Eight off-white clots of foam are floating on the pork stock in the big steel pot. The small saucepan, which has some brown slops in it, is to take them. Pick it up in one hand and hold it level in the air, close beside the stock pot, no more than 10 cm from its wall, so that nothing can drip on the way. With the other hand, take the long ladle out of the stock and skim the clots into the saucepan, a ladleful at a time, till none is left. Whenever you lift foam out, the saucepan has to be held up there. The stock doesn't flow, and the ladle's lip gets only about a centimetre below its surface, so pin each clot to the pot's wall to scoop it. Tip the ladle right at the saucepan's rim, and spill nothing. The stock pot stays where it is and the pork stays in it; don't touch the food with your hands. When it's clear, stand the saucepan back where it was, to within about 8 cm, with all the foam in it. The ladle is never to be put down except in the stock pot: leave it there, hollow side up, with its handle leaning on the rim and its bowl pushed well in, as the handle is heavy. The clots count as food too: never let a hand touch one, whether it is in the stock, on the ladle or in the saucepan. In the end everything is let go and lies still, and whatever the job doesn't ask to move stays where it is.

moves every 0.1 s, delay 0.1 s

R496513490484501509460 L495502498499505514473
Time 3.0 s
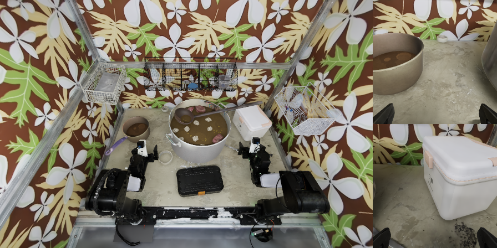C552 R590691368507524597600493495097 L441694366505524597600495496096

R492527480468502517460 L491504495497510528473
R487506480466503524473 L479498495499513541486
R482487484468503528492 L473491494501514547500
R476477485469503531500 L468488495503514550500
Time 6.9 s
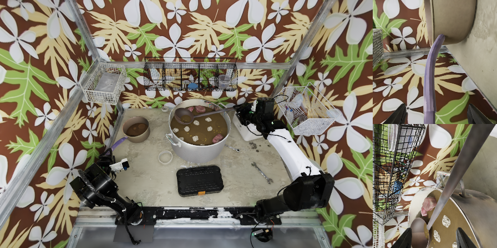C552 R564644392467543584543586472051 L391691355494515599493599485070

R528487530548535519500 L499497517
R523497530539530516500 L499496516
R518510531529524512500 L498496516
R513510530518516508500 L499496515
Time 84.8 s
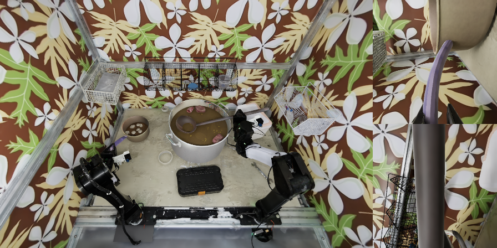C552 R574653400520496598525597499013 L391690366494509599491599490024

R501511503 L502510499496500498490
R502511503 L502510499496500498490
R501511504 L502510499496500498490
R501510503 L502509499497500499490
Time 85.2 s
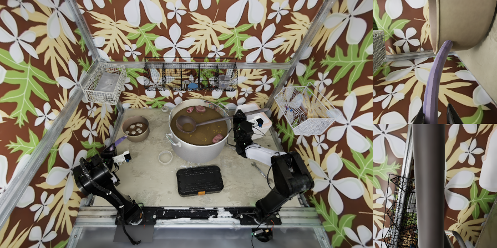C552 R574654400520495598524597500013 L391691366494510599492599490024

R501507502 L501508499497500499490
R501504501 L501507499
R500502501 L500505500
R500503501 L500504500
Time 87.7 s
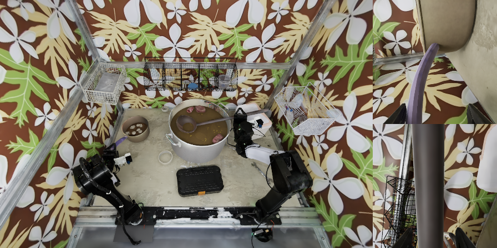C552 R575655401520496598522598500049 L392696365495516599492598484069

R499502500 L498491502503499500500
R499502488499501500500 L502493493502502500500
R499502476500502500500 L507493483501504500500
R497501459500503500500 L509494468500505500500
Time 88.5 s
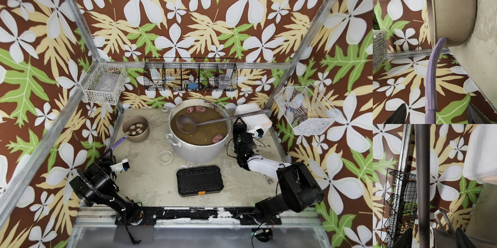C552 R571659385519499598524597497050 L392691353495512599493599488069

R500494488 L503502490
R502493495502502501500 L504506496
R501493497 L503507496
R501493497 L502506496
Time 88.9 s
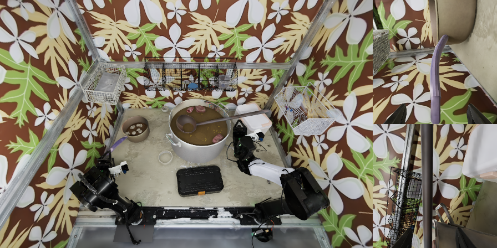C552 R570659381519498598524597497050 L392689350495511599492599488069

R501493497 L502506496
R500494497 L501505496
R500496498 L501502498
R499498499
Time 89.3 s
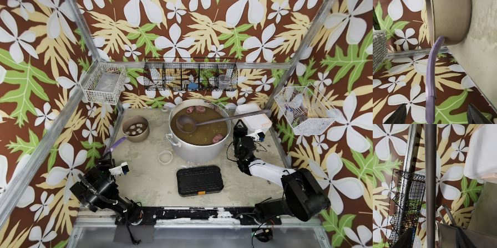C552 R571657380520497598523597498050 L393691349495513599493599486069

hold
hold
hold
hold
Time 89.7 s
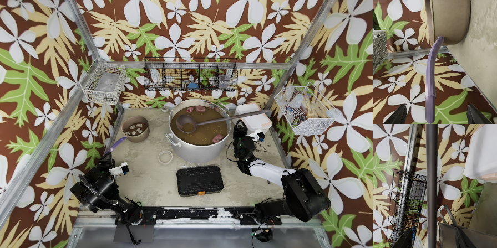C552 R571657380520497598523597498050 L393691349495513599492599486069

hold
hold
hold
hold
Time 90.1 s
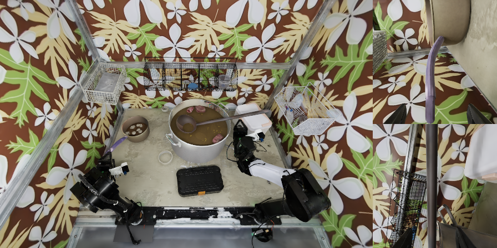C552 R571657380520497598523597498050 L393691349495513599492599486069

hold
hold
hold
hold
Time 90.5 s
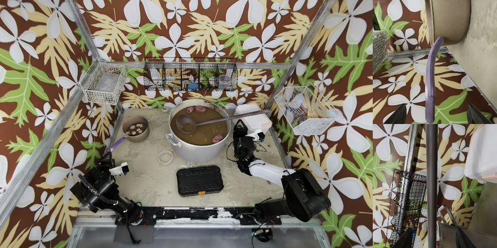C552 R571657380520497598523597499050 L393691349495513599492599486069

hold
hold
hold
hold
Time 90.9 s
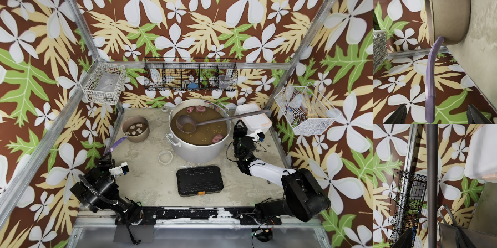C552 R571657380520497598523597499050 L393691349495513599492599486069

done
